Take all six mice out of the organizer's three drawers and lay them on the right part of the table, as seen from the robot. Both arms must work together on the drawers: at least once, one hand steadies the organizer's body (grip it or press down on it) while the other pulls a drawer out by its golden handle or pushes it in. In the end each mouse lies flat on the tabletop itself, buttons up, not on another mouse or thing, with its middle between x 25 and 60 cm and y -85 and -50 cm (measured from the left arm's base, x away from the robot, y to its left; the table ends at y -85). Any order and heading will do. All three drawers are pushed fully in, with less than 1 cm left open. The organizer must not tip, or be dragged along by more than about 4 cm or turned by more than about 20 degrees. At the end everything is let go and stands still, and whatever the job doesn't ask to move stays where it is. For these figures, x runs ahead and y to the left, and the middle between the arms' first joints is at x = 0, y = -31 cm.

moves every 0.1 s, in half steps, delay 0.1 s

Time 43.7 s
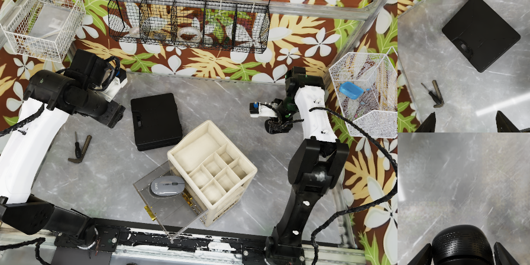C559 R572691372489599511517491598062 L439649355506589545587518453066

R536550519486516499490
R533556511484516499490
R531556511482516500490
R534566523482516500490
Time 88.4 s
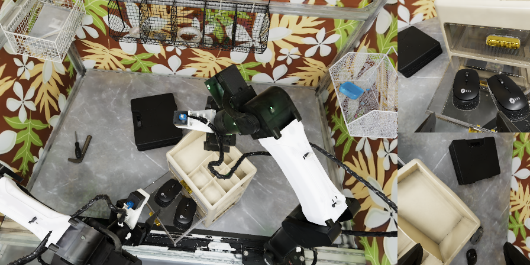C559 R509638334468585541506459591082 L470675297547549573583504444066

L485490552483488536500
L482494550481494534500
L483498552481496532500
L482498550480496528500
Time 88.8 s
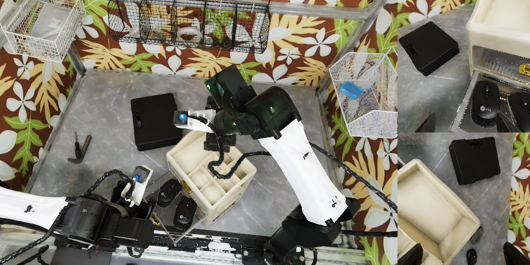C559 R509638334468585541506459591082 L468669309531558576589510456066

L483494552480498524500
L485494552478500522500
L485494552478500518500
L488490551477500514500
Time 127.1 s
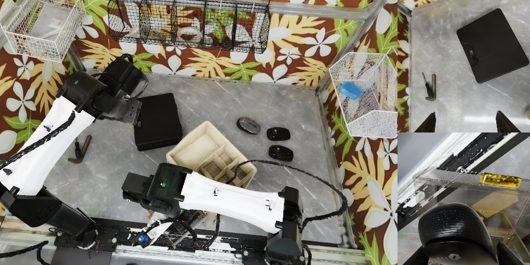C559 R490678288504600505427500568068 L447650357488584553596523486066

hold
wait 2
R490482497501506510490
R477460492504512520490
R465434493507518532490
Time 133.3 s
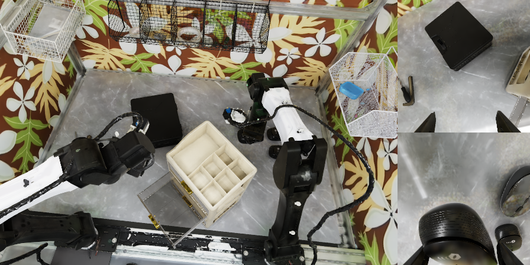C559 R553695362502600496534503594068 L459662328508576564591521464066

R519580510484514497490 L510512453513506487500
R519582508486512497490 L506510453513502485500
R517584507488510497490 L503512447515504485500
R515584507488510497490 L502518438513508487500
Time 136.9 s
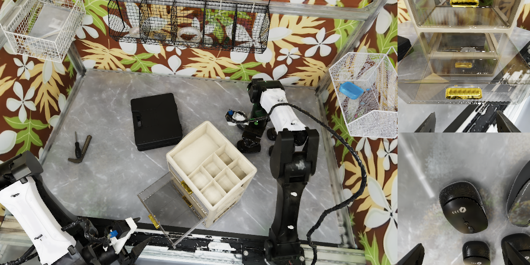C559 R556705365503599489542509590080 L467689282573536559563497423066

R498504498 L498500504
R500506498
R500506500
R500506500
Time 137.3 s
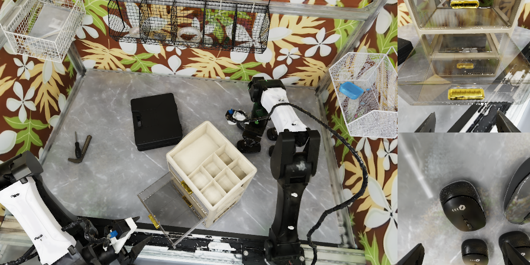C559 R556704365503599490542508591080 L467689282573535559563500423066

R500506500
R500506500
R500506500
R500506500
R500506500
R500506500
R500506500
R500506500
R500506500
R500506500
R500506500
R500506500
R500506500
R500504500
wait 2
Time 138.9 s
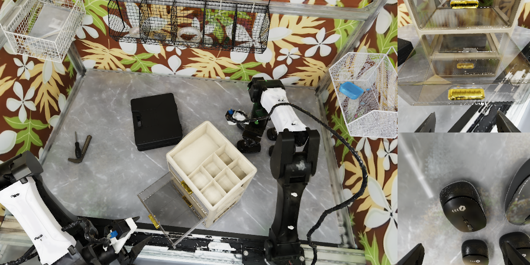C559 R556704365503599489542508591079 L467689282573535559563500422066

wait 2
R496472502506498503500 L504502502
R493442507512496505500 L508502505
R489412509519494506500 L513506509
R489414509519494506500 L511506507
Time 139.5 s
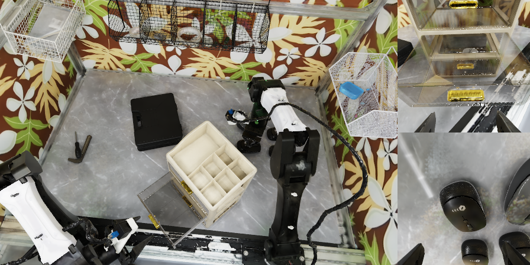C559 R556703366503599490541508591079 L467689283572535560563501423066

R484398505523490508500 L512504503
R482388502527488510500 L516504503
R478376504531486511500 L517506507
R482394502527488512500 L514506503
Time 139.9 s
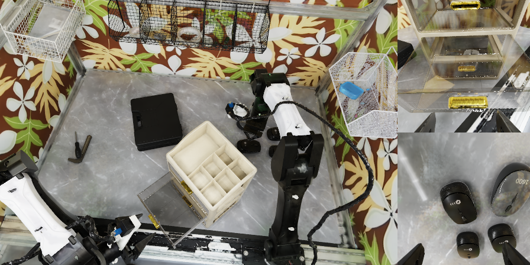C559 R555694368501600499538501593079 L469689285572535560564502423066

R478394496527488512500 L516504499
R473396488527486512500 L516504499
R467386487529484513500 L518504502
R471398489527488512500 L514502499494502497500
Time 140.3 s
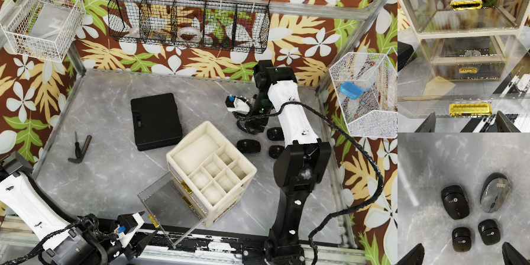C559 R552682368496600509533493594079 L470690286571535561564503423066

R469396485529488511500 L516502499494502497500
R466398477529488511500 L516502499496502496500
R457392472531486513500 L516502503496502496500
R466406477527488512500 L514502499496504496500
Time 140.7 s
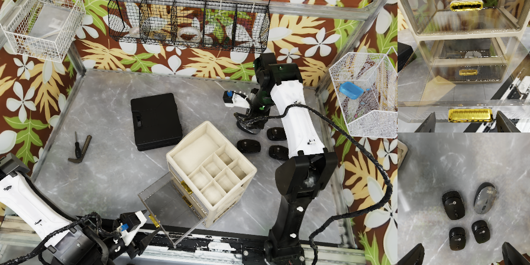C559 R547671366492598519528484595079 L471690287571535561564504423066

R465406473527488512500 L518500500494504497500
R461406469527488512500 L522498502493502495500
R452400462529486513500 L525498506493502495500
R463410467527490512500 L522498500493504495500
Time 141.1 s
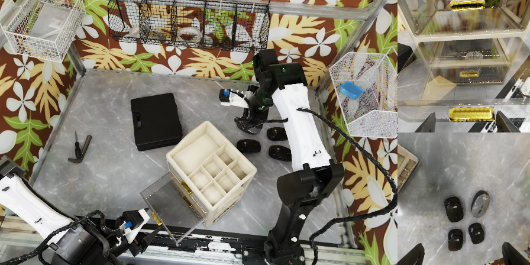C559 R542662362487596526522477595079 L473690289571535561564504424066

R463408463527490514500 L526498504493506495500
R460410461527490514500 L531496505493506495500
R450406456527488516500 L537496511493504493500
R459418464525492514500 L532492503493506493500
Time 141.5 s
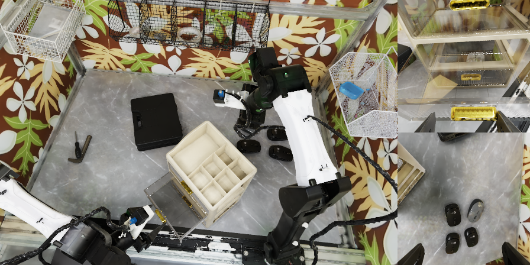C559 R535653357482592534516469594079 L475691292570536562565505424066

R458422460523492514500 L537490505495506490500
R454426456521492514500 L541490508495506490500
R443426449520490516500 L545492514495506490500
R460434459517494515500 L539490507495506490500
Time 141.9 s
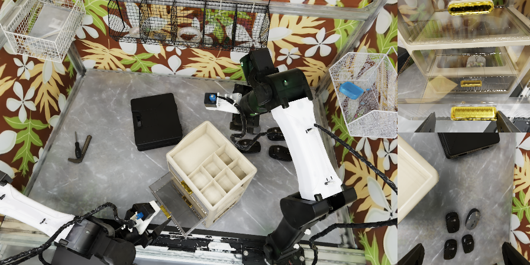C559 R527646351476589538510464593079 L479691295569537562565504424066

R460442455515498513500 L539490509495508490500
R455450450513498511500 L543490510495508490500
R441456441511496509500 L548488518495506488500
R460460455509500509500 L541486508495508488500
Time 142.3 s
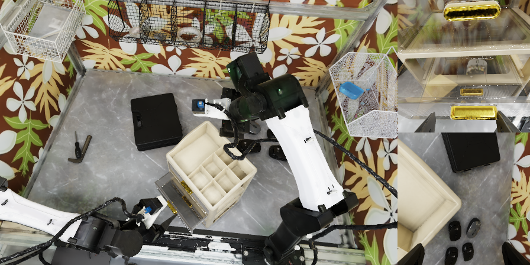C559 R517643344470588538505462592079 L483692298569538562565505424066

R466466459507504507500 L545482510495508486500
R464470459507506505500 L550478516497508484500
R473470468509506507500 L556474519497506484500
R488470481509508507500 L556468517496506482500
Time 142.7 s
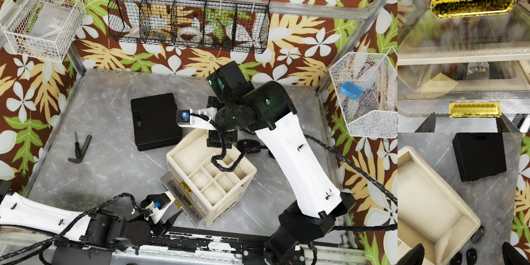C559 R509642336469588536501463593079 L487694302568540561565506424066

R508470499509510507500 L553462513496506482500
R512472503509510507500 L553456511496508478500
R508470503509508507500 L551456508496508478500
R508470503509506509500 L547456506498506478500
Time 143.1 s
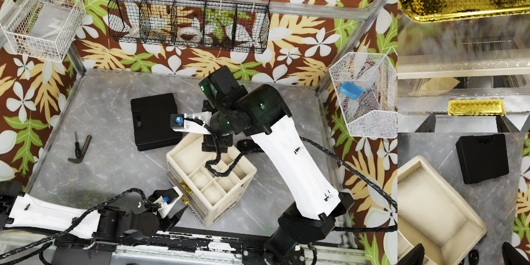C559 R507642334470588536502463593079 L491696306567542561565508424066

R506470501509504509500 L540456500498506478500
R506478501507504507500 L534458499498506478500
R502484504507502505500 L528458498498504478500
R499490506 L526460498498504478500
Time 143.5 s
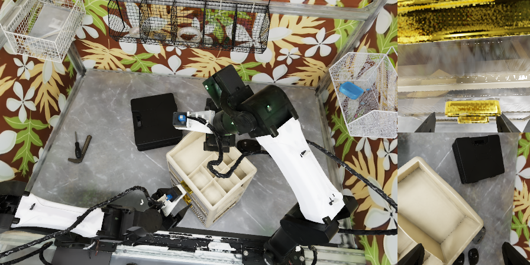C559 R509639334469587539505461592079 L493695306568542560564507423066

R497496506 L526460498498504480500
R496500504 L524462498498504480500
R498500504 L505470484498502482500
L483480471499502486500
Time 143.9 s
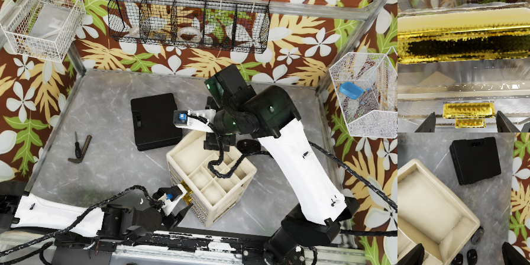C559 R508638335468586540506459591079 L495693306570540560563504423066

L465514465497500492500
L451552464
L454566480498494504500
L469572495498492504500
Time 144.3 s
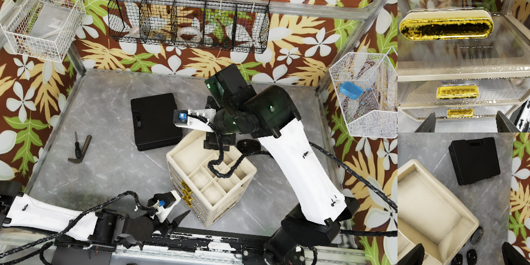C559 R508638335468585541506459591079 L492695300574537557561501421066

L486560505498492498500
L492552505498494496500
L503536510497496492500
L515514515499496486500
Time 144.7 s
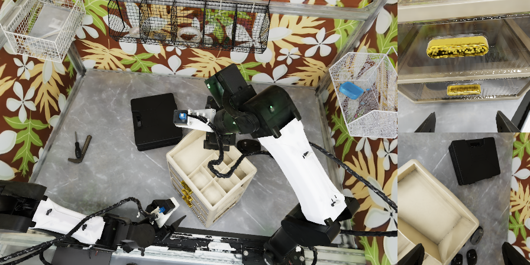C559 R508638335468585541506459591079 L489706300571541558562504422066

L518514517499498488500
L511508509499500492500
L511500507499502492500
L511498507499502494500
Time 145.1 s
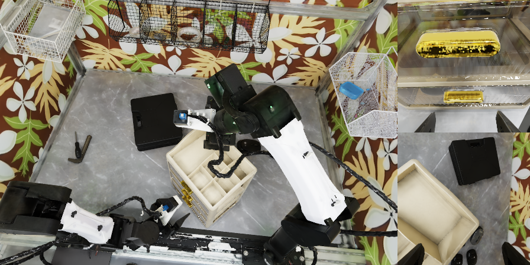C559 R508638335468585541506459591079 L492708302571538559564501423066

L509506509
L511506509
L515502507
L517500509502502498500
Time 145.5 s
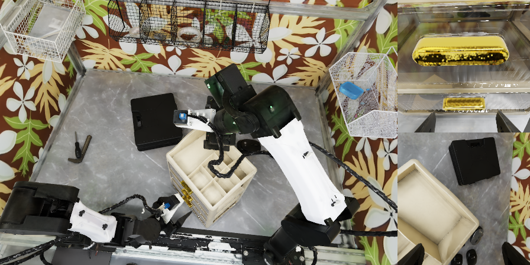C559 R508638335468585541506459591079 L494709304571537559564500423066

L512502505
L506502501
hold
hold
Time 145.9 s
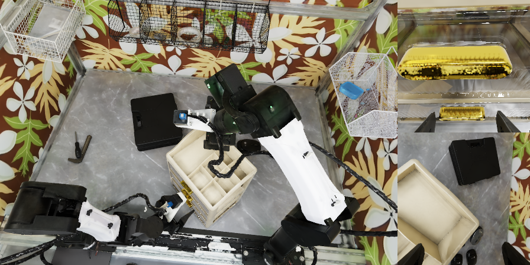C559 R508638335468585541506459591079 L496709305572537559563500423066

hold
hold
L498504500
L498504500
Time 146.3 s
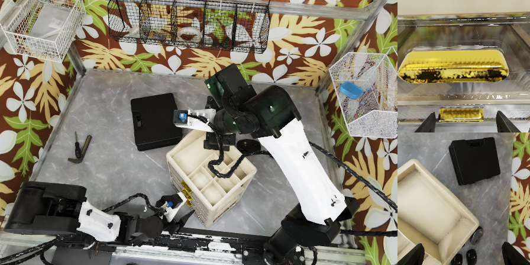C559 R508638335468585541506459591079 L496708305572536559563500422066

L496504500
L496504500
L496504500
L496502500
L496502500
L496502500
L496502500
L496502500
hold
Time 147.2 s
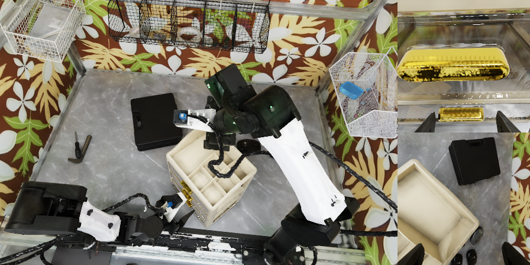C559 R508638335468585541506459591079 L496709305572536559563500422066

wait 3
L498496504
L499490508
L499492508
L500496502
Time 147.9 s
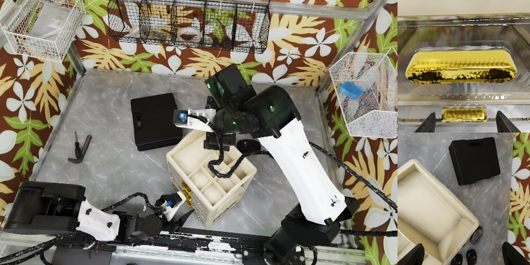C559 R508638335468585541506459591079 L496708306572536559563500423066

L500500500500498500476
L502500500500498500476
L502500500500498500487
L500500502500498500495
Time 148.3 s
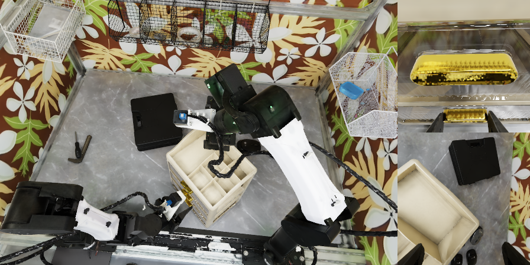C559 R508638335468585541506459591079 L496708306572536559563500422048

L500500502500498500495
L500500502500498500495
L500500500500498500505
L500500502
L485500489498498504500
L468502477497498506500
L448504462495498508500
L438504455493498509500
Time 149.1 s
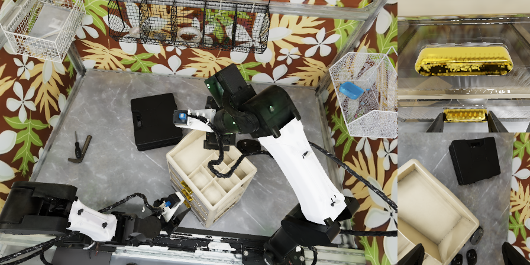C559 R508638335468585541506459591079 L493708304571538559564500423048

L438506453493498511500
L440508455491498513500
L440512457491498513500
L442514459491498513500
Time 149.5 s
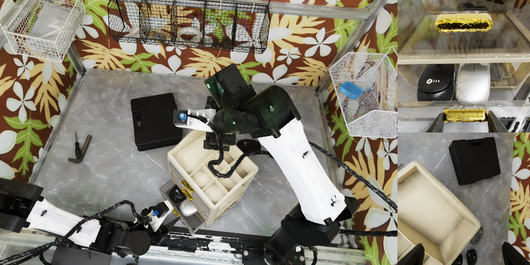C559 R508638335468585541506459591079 L485707296570542558564500423048

L457514472493498511500
L466512477495498510500
L470506481495498508500
L468506481495498508500
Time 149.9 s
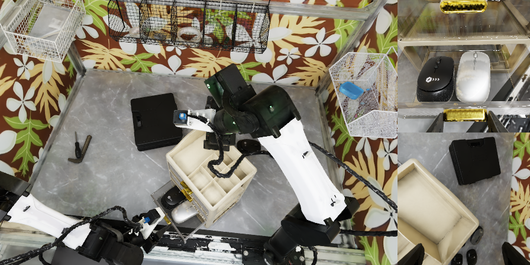C559 R508638335468586541506459591079 L478708291568546557564500423048

L473506484497500508500
L475508486497498508500
L479506488497498508500
L479506490497498506500
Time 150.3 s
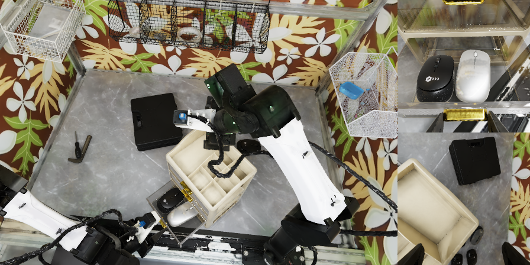C559 R508638335468586541506459591079 L475708288568548556564500423048

L479506490497500506500
L477508490497500506500
L481506494497500506500
L486506497499500506500
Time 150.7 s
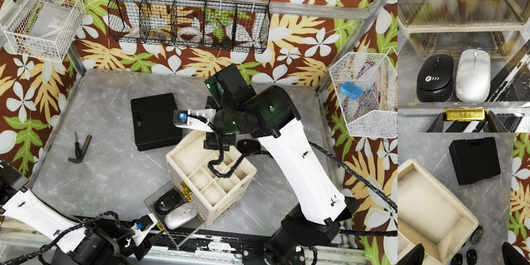C559 R508638335468586541506459591079 L473708286567549556564500423048

L490506499499500506500
L492506499
L492506499
L492506501
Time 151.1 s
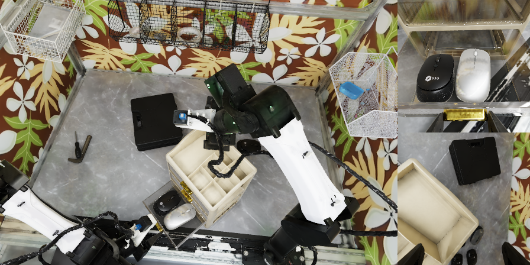C559 R508638335468586541506459591079 L473708286567549556564500423048

L494506501
L494506501
L496506500
L496506500
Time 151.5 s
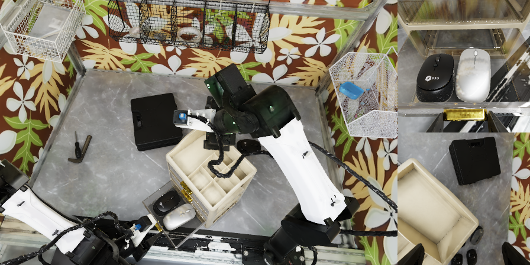C559 R508638335468586541506459591079 L472708286567550555564500423048

L496506502
L496504500
L496504500
L498504500
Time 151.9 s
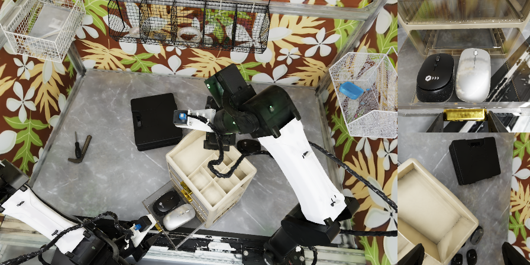C559 R508638335468586541506459591079 L472708286567550555564500423048

L498504502
L498504500
L498504500
L498504500
L498504500
L498504500
L498504500
L498504500
L498504500
L498504500
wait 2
L498504500500500502519
L500502500500500500519
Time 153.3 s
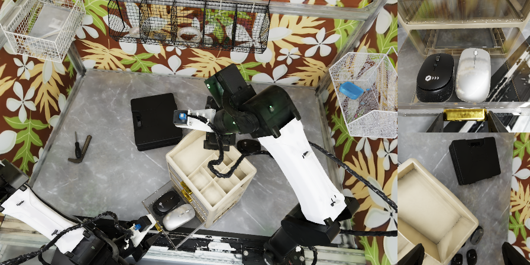C559 R508638335468586540506459591079 L472709286566551555564500423051

L502496500502498498512
L510484499501498494500
L512482499501498492500
L512480499501498492500
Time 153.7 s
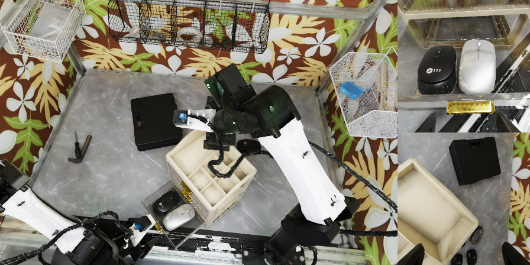C559 R508638335468586540506459591079 L470711286565554554563502423066

L505480493501498492500
L497478488501498494500
L487478491502496496500
L480482498502492502500
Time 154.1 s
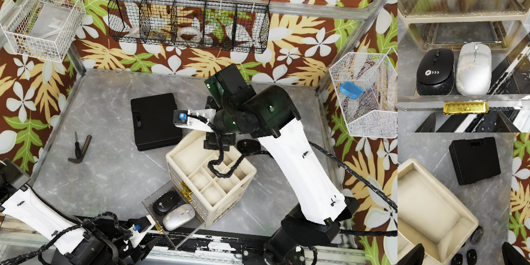C559 R508638335468586540506459591079 L471709284566553554563500423066

L477480510502488504500
L478476518503486508500
L480474526503484508500
L483472532503484510500
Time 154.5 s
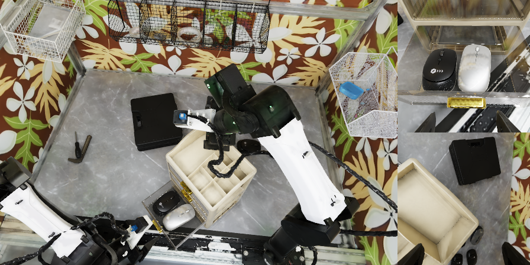C559 R508638335468586540506459591079 L469705284563554556567500425066

L487472535501484512500
L489474535501486512500
L493472537499486516500
L493472539498486518500
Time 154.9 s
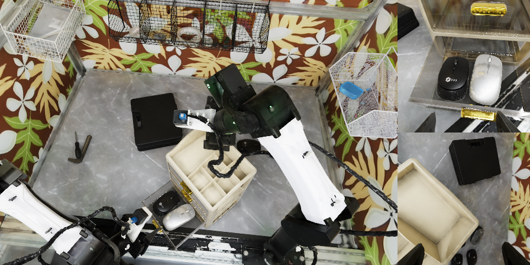C559 R508638335468586540506459591079 L468700289556555562574501433066

L492462551496482520500
L491454557494482523500
L489456555492484523500
L483456554492488523500
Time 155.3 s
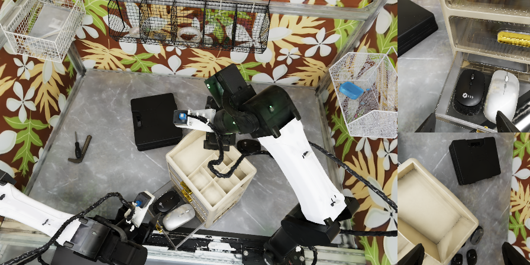C559 R508638335468586540506459591079 L469693298543559568583503444066

L477456552492490523500
L473452555490488523500
L481468534492494519500
L477468532491496517500
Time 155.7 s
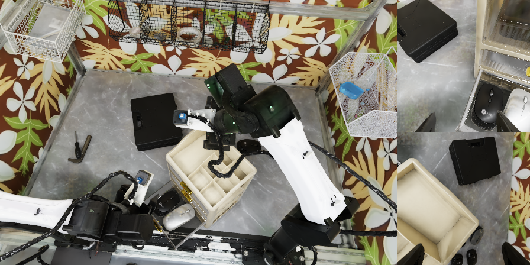C559 R508638335468586540506459591079 L466684309530564570589507455066

L469470537491496517500
L464456549491490515500
L475466532493496511500
L472464527493498511500
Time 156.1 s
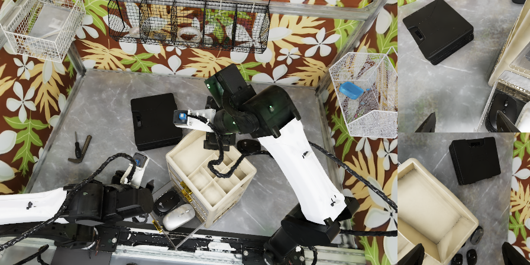C559 R508638335468586540506459591079 L462677317521568571592510463066

L464464529491496511500
L455450540491492509500
L468464525493496507500
R487504487500496498486 L468468521493500507500
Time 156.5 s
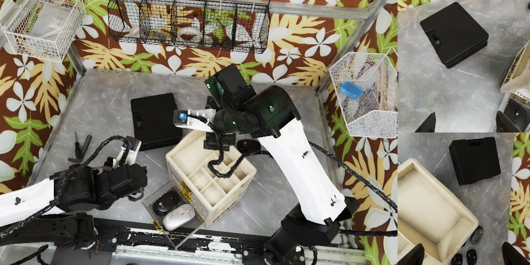C559 R508638335468586540506459591079 L456670324514569571595512470066

R476506476500494498486 L462466521493498509500
R469510469500492496493 L451450534493492507500
R476504476 L468460521494498505500
R469506471502494498500 L468466519492500505500
